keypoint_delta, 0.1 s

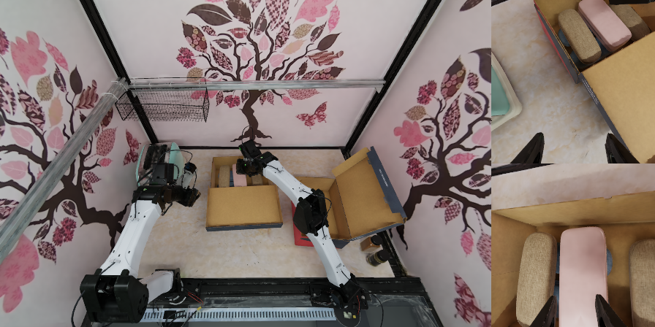R -19 759 597, -35 80 49, 93 34 13, 36. L -216 684 421, 29 79 54, 89 -1 -46, 54. Camera 887, 0 77 64, 100 0 0

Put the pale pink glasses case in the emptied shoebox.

R502494498505500502492496501 L500500500504500498496500502
